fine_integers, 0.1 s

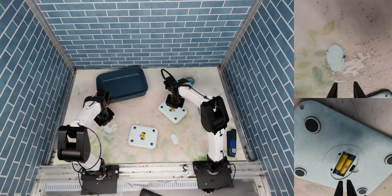R 362 -135 53, -1 0 -100, -38 -92 0, 4. L 271 279 75, 0 1 -100, 68 -73 -1, 19. Camera -112 43 980, 51 -1 -86, -4 -100 -1
36229,-13488,5338,-30788,6129,99,351,27059,27943,7458,-29181,-11414,8,1935

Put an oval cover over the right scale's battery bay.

35706,-11496,7705,-28916,5497,864,2414,27037,28136,3951,-29163,-11453,39,1996
